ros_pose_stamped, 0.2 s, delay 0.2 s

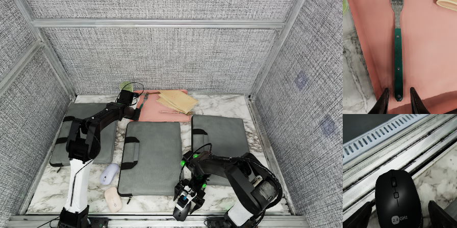R 80 -109 28, -54 43 -72, 61 79 1, 79. L 568 152 32, 53 -16 -83, -28 -96 0, 28. Camera -116 -54 887, 63 0 -78, 0 -100 0
right_pose: {position: {x: 0.0798, y: -0.1091, z: 0.0280}, orientation: {x: -0.296, y: -0.880, z: -0.126, w: 0.350}}
right_gripper: {position: 0.0788}
left_pose: {position: {x: 0.5680, y: 0.1522, z: 0.0323}, orientation: {x: 0.948, y: -0.136, z: 0.284, w: 0.041}}
left_gripper: {position: 0.0284}

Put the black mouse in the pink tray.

right_pose: {position: {x: 0.0803, y: -0.1125, z: 0.0192}, orientation: {x: -0.301, y: -0.884, z: -0.116, w: 0.339}}
right_gripper: {position: 0.0491}
left_pose: {position: {x: 0.5645, y: 0.1532, z: 0.0171}, orientation: {x: 0.953, y: -0.129, z: 0.271, w: 0.036}}
left_gripper: {position: 0.0296}
